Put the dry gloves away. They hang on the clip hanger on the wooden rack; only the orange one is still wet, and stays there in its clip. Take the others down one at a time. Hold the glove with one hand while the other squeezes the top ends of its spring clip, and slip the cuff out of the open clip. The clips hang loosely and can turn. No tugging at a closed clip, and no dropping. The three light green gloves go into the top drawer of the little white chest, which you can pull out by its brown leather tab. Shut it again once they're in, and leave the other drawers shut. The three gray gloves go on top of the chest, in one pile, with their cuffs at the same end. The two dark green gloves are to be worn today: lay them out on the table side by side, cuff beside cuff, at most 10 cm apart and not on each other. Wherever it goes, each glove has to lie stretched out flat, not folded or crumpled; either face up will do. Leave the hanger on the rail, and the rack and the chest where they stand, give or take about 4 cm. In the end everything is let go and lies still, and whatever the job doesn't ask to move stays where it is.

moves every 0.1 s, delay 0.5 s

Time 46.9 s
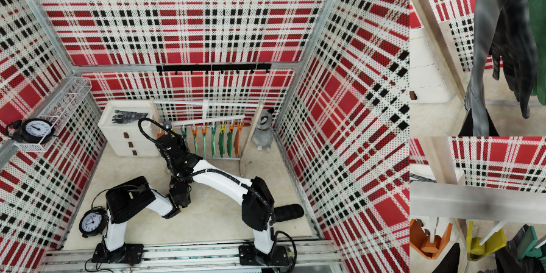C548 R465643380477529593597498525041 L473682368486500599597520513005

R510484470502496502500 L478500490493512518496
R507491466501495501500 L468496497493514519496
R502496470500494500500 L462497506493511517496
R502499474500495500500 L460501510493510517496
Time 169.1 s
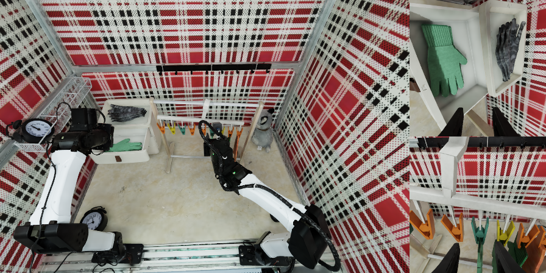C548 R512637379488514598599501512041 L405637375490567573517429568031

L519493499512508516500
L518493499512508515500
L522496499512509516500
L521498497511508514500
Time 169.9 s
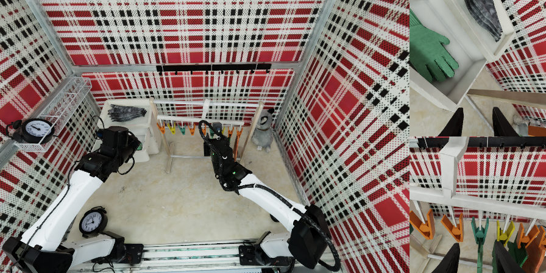C548 R512637379488514598599502512041 L428642371494553584560435546031

L526503497512508513500
L525504496511507513500
L528505496511507513500
L528506497512506513500
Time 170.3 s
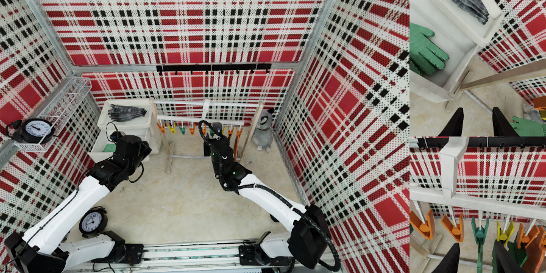C548 R512637379488514598599502512041 L439647369498549587575443534031

L528510498511506513500
L529515497510506514500
L530513498511506514500
L530512497511506513500
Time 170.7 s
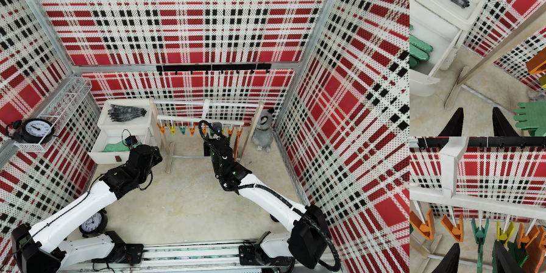C548 R512637379488514598599502512041 L449650367502543590585451521031

L531513496512506513500
L532512496512506512500
L532512495512506512500
L533511495513505511500
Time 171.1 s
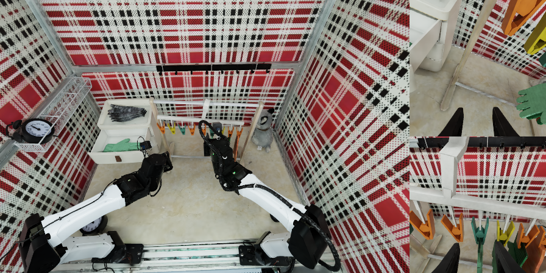C548 R512637379488514598599502512041 L460657365506538592592463509031

L533511495513505511500
L530508496513504509500
L531507497513503509500
L532505497514503508500
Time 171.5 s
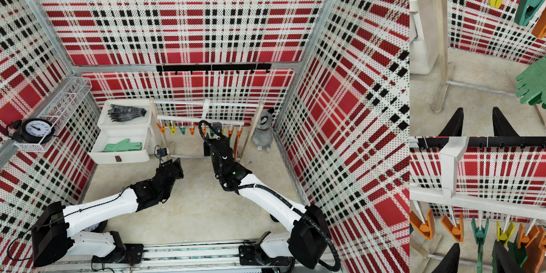C548 R512637379488514598599502512041 L472665363511533594597477497031

L529503497512503507500
L532499499513503505500
L534492502514502503500
L535490503514502502500
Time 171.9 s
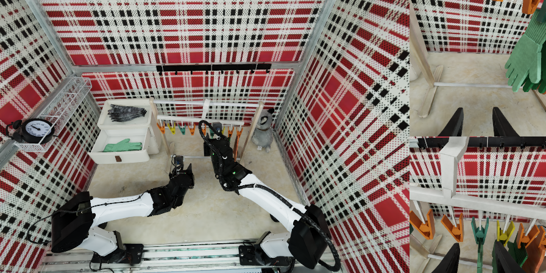C548 R512637379488514598599502512041 L484671361514526595599490488031

L531487504513501501500
L524484505512500500500
L519482505511499499500
L516484504509499499500
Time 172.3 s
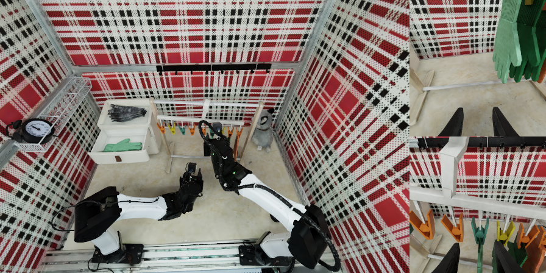C548 R512637379488514598599502512041 L495677360517520596598503482031

L512488502508499499500
L510490501506500499500
L509492501506500499500
L509492501505500499500
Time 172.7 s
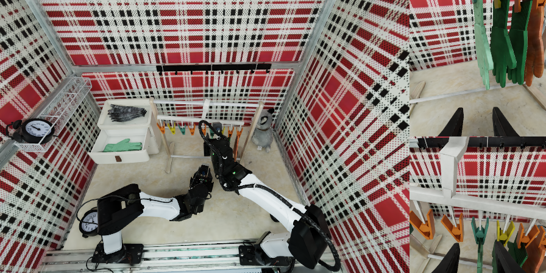C548 R512637379488514598599502512041 L505677362519511598598509480031

L510492501505500499500
L509493500504500499500
L505494499504500499500
L502495499503500499500
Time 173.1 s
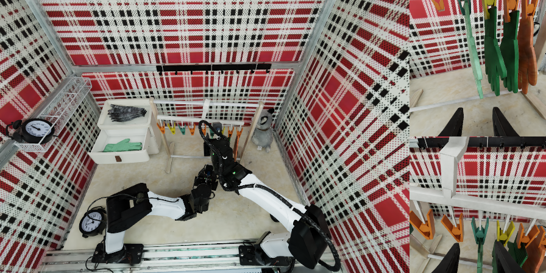C548 R512637379488514598599502512041 L509676363519507598597511481031

L501496498
L500497498
L501497498
L500498499
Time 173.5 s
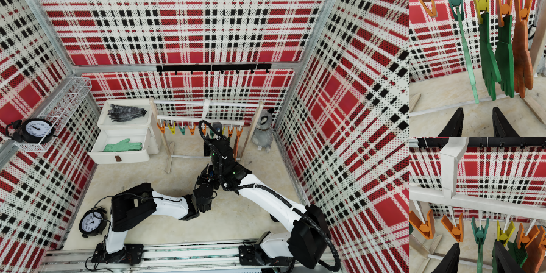C548 R512637379488514598599502512041 L512675363519504598597512481031

hold
hold
hold
hold
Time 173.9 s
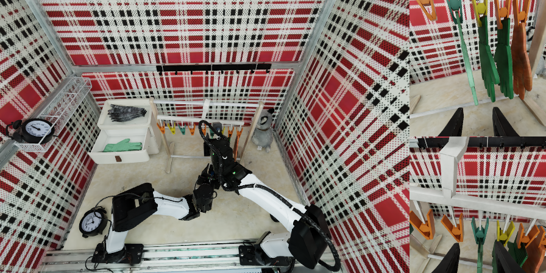C548 R512637379488514598599502512041 L512674363519502598597512481031

L500502500
L500502500
L500500512500497499500
L500499524501495498500
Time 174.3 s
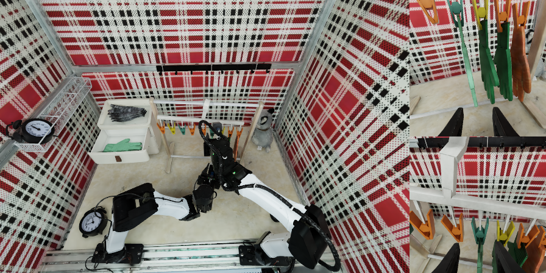C548 R512637379488514598599502512041 L512673363519501598598511481031

L501497533501493496500
L497496538502492496500
L496496537502492496500
L496497534502493496500
L497498531502494497500
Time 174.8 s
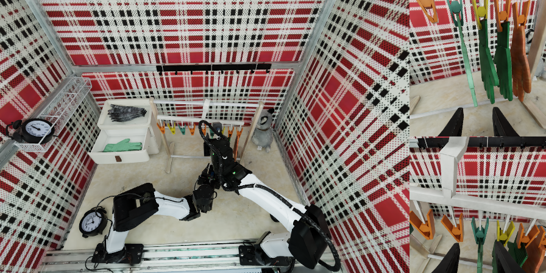C548 R512637379488514598599502512041 L513674364518501598598511482031

L497497528502495497500
L497496521501496497500
L497496518501497497500
L497496516501497498500
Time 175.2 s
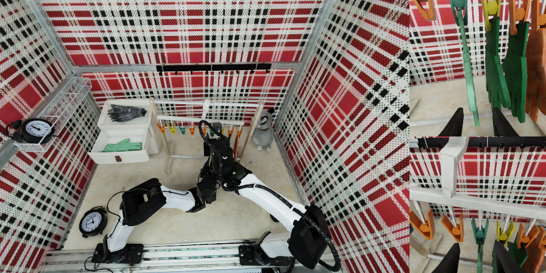C548 R512637379488514598599502512041 L513674375510499599599507490031

L497498517501497498500
L496500515500497499500
L496500514500498499500
L497499513501498498500
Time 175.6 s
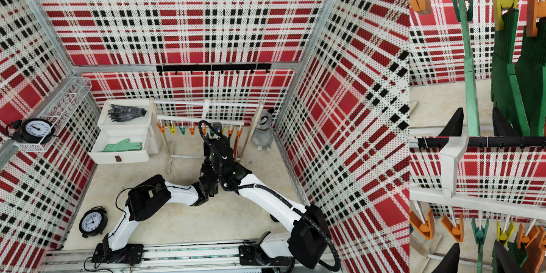C548 R512637379488514598599502512041 L513673382506497600600505494031

L498499514
L497500515501497499500
L497499512
L497498509
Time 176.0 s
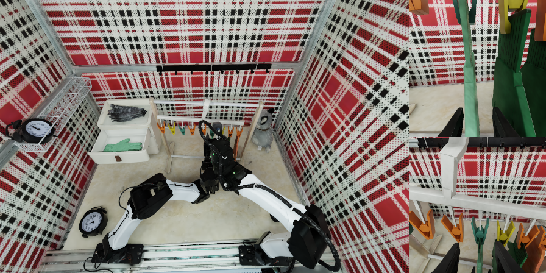C548 R512637379488514598599502512041 L513673385504496600600504497031

L497497506
L497497505
L497497505
L497498505
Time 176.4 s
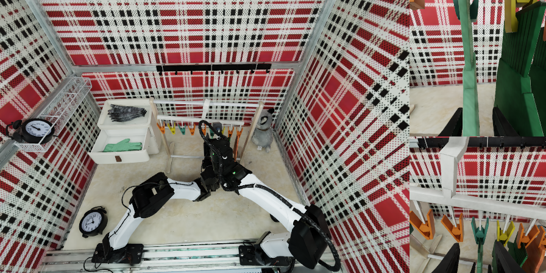C548 R512637379488514598599502512041 L513674388502495600600503498031

L498499504
L499500502
hold
L501502499499501500468
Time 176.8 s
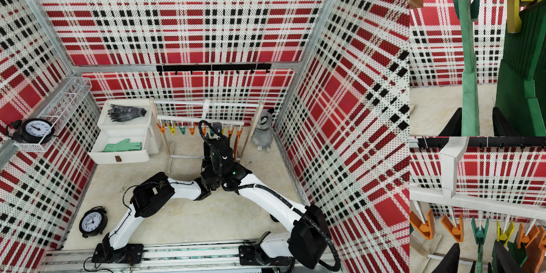C548 R512637379488514598599502512041 L512673389501495600600502499031

L501502499499501500468
L501502499499501500488
L501501499500501500493
L501501499500501500493
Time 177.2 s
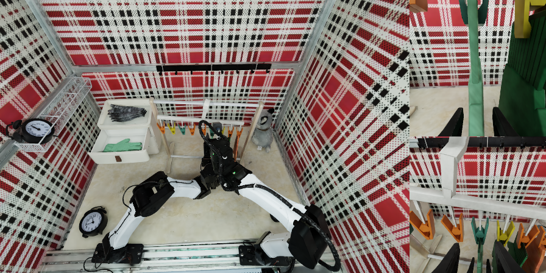C548 R512637379488514598599502512041 L512673390500494600600502500031

L501501499500501500493
hold
hold
hold
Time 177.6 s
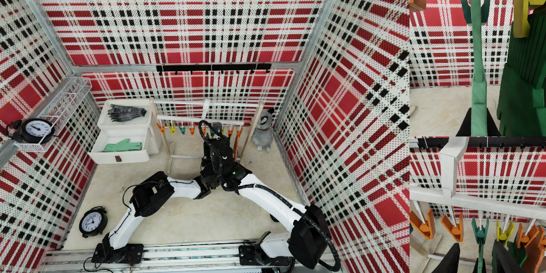C548 R512637379488514598599502512041 L512673390500494600600502500008

hold
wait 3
R500503507499501499500
R501505513499503499500
R500508519498503498500
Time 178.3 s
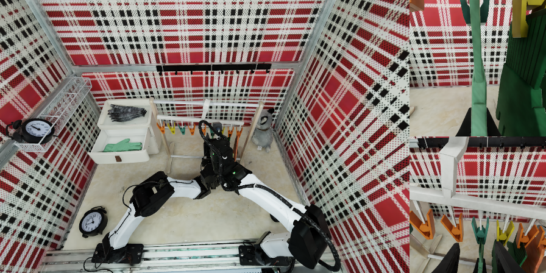C548 R512637379488514598599502512041 L512673390501494600600502499008

R499513522497504497500
R499514522497503497500
R499512519497503498500
R499509514498502498500
R498507513
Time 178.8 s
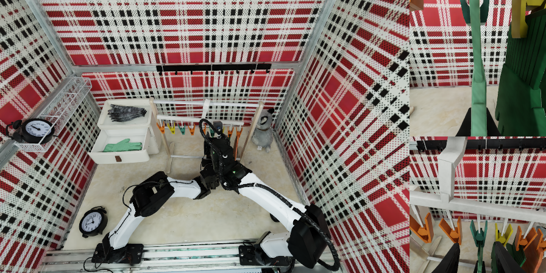C548 R512636381490514599599502510041 L512673390501494600600501499008

R498508512498502498500
R498509513498502498500
R498510511
R499510511498501498500
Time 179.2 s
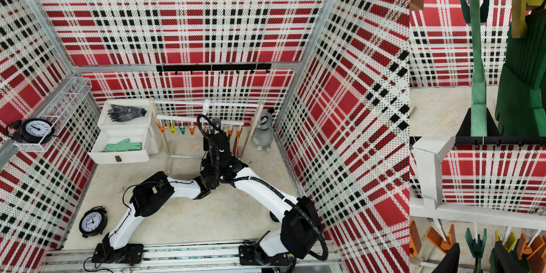C548 R512638386493515599600501507041 L512673390501494600600501499008

R500510511
R499509512498502499500
R498509510
R497509508
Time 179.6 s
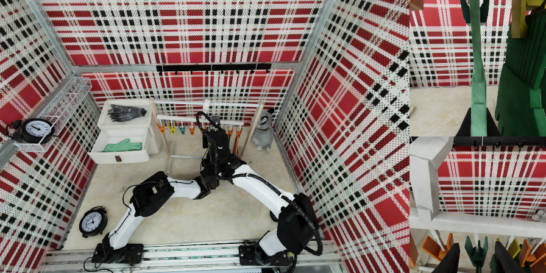C548 R512638389494515599600501506041 L512673390501494600600501499008

R498509505
R499509505
R499510505498501498466
R499510505498501498466
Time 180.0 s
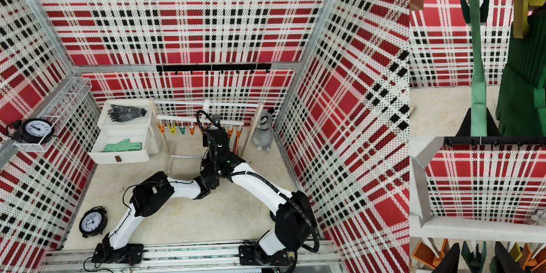C548 R512638391495516599600501505041 L512673390501494600600501499008

R499510504498500498482
R497512502497499498490 L500495501
R498511501497499498490 L500492501502499497493
R498511501497499498490 L501492501502499497493
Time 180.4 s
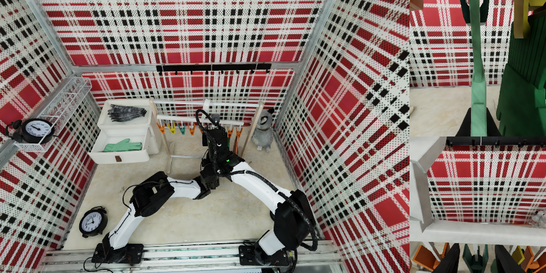C548 R512637391496515599600501504026 L512673390501494600600501499008

R499511501497499498490 L501492501502499497493
R499511500497499498490 L500492501502500497493
R499511500497499498490 L500493501501500497493
R499511500497500497490 L500495500
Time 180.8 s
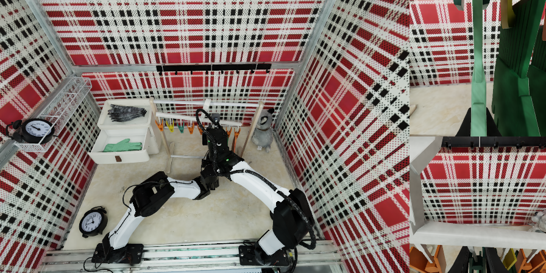C548 R512637392496514599600501503018 L512675390501496600600505499008

R500511500497500497490 L500496500
R500510500497500498490 L500496500
R500510500497500498490 L500497500
R500510500497500498490 L500498500
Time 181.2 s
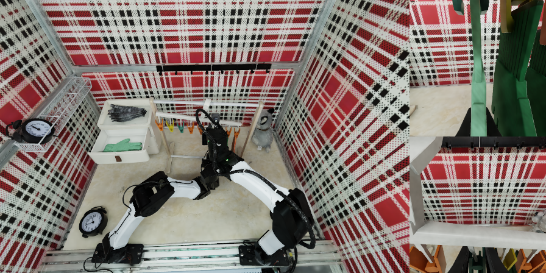C548 R512637392496514599600502504018 L512674390501496600600503499008

R500509500497500498490 L500498500
R500508500497500498490
R500508500497500498490
R500508500497500498490 L500506500499500502493
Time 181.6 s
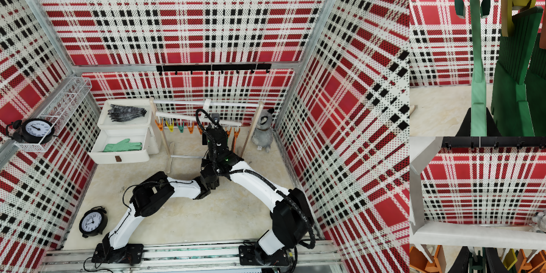C548 R512637392496514599600502504018 L512674390501495600600502499008

R500508500497500498490 L500513500498500503493
R500508500497500498490 L500518492497501505493
R500508499497500498490 L500523485496502507493
R500508500497500498490 L499524473495504509493
R500508500497500498490 L500517464495506509493
R500508499497500498490 L501506456495508510493
R500508499497500498490 L500495453495509510493
R500508499497500498490 L498492467497506507493
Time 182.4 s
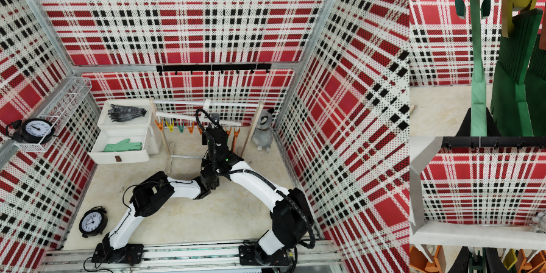C548 R512637392496514599600502504018 L511675389501496600600503499008

R500508499497500498490 L496501468496506510493
R500508499497500498490 L495512466494507514493
R500508499497500498490 L493517467493507516493
R500508499497500498524 L482507473494509513493
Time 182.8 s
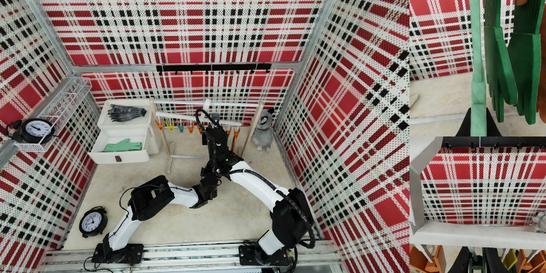C548 R512637392496514599600502504018 L512682377509503600599514490008

R500508499497500498524 L470499480495511509493
R502506500498501498516 L465497485495512506493
R502489499504501502500 L464490489497512503493
R503473499509501506500 L466488490498512501493
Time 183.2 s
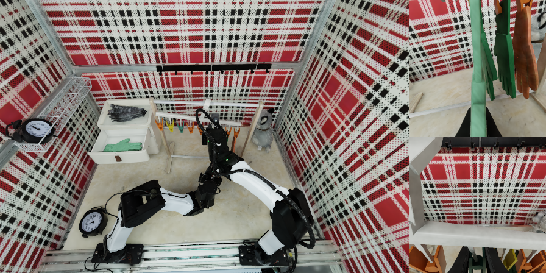C548 R512637392496514599600502504018 L512682366515509598596522483008

R502469499510501507500 L466489487499513500493
R502470499510501507500 L467485487501513499493
R503472499509501506500 L467482487503512498493
R502478499507501505500 L468479488504512497493
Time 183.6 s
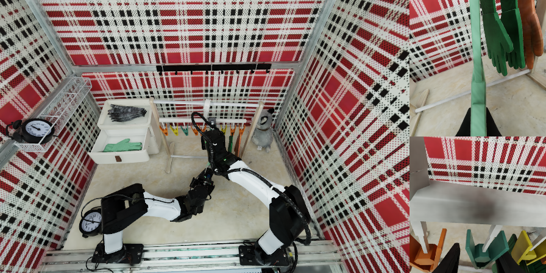C548 R511648392497526597600494505041 L502679361524514596593526473008

R501488500504500503500 L479485491504509497493
R500496495 L480484491505508497493
R499501489500498500500 L478484490506507497493
R500502484 L469480489507507496493
